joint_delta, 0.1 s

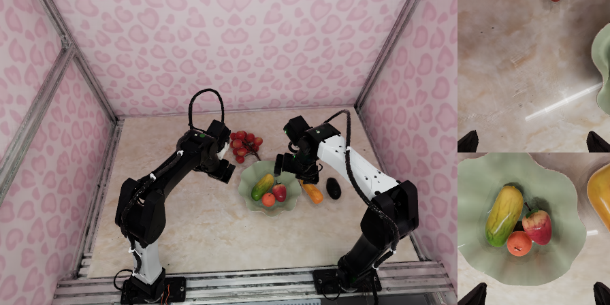R joints 23 97 86 -72 -6 38, 301 -157 156, 7 15 -99, -24 -96 -16, 92. L joints -31 108 93 -63 0 -4, 347 97 127, 17 -9 -98, -46 -89 0, 93. Camera -136 47 949, 57 0 -82, -4 -100 -3

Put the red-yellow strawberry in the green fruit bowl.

R500492500498499497501
